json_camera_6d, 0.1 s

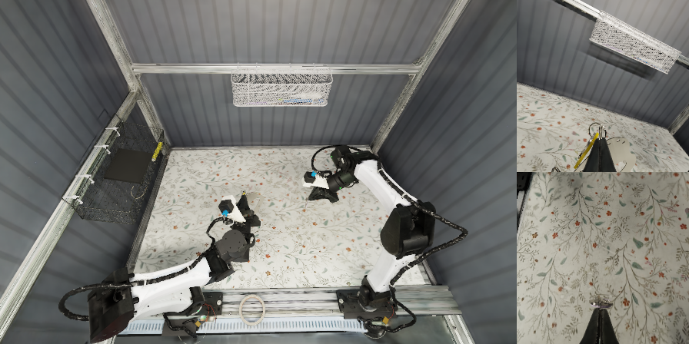R 203 99 834, -65 54 54, -4 -73 68, 2. L -48 88 718, 4 -82 56, 92 -19 -34, 2. Camera 900, 0 -61 -79
{"right": {"position": [0.203, 0.099, 0.834], "rotation": [-0.761, -0.419, -0.495, -0.044, -0.728, 0.685], "gripper": 0.002}, "left": {"position": [-0.048, 0.088, 0.718], "rotation": [-0.388, -0.532, -0.752, 0.921, -0.192, -0.339], "gripper": 0.002}}

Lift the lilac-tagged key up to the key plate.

{"right": {"position": [0.226, 0.089, 0.818], "rotation": [-0.698, -0.604, -0.385, 0.141, -0.643, 0.752], "gripper": 0.000}, "left": {"position": [-0.020, 0.100, 0.721], "rotation": [-0.419, -0.544, -0.726, 0.908, -0.236, -0.347], "gripper": 0.000}}
